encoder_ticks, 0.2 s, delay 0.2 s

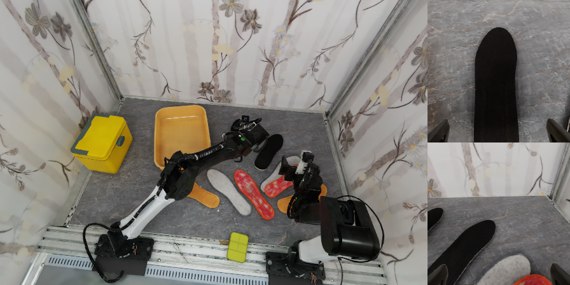R joints -3 86 15 65 -2 1, 369 -318 117, 98 -2 -19, -2 -100 -1, 98. L joints -50 149 136 -45 -33 -41, 472 -95 78, 71 2 -70, 2 -100 -1, 93. Camera -116 -13 892, 57 4 -82, 9 -100 2
2019,3026,2216,2786,2027,2057,98,1484,3743,3592,1540,1677,1577,93

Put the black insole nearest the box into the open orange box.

2019,3026,2216,2786,2027,2057,98,1482,3751,3600,1532,1674,1575,93
